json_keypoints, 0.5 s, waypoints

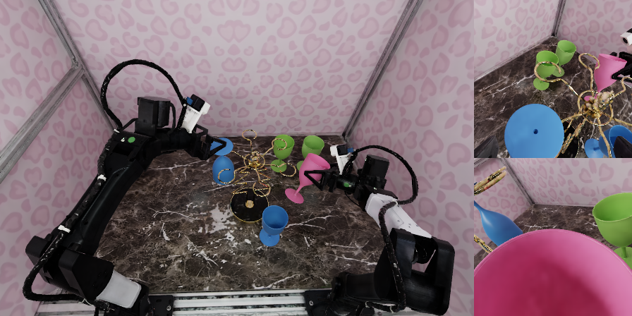R 359 -259 224, 59 77 -24, 63 -63 -45, 78. L 373 70 377, 46 -77 -44, -78 -59 22, 93. Camera -102 16 858, 64 -2 -77, -3 -100 0
{"right": {"points": [287.5, -350.8, 252.6, 327.8, -227.8, 245.9, 389.6, -289.4, 201.6]}, "left": {"points": [318.2, 162.2, 429.5, 329.2, 36.3, 389.1, 417.0, 102.7, 364.0]}}

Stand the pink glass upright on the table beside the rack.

{"right": {"points": [334.2, -301.1, 205.2, 366.4, -184.2, 166.5, 433.9, -235.5, 161.0]}, "left": {"points": [332.8, 160.3, 420.1, 332.4, 46.1, 352.3, 430.1, 104.5, 348.9]}}
